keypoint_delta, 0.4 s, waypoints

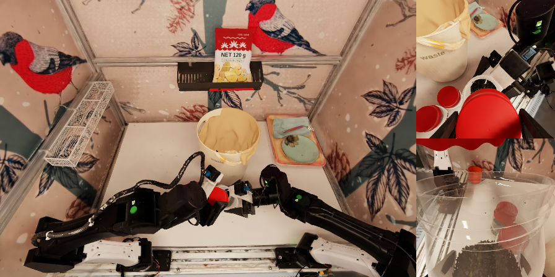R 66 676 274, -92 39 5, 0 -12 99, 69. L 18 563 237, 63 61 48, 68 -13 -72, 65. Camera 889, 0 77 64, 100 0 0

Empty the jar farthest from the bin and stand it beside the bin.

R499500496501493530496503450 L499495500470504538523493478
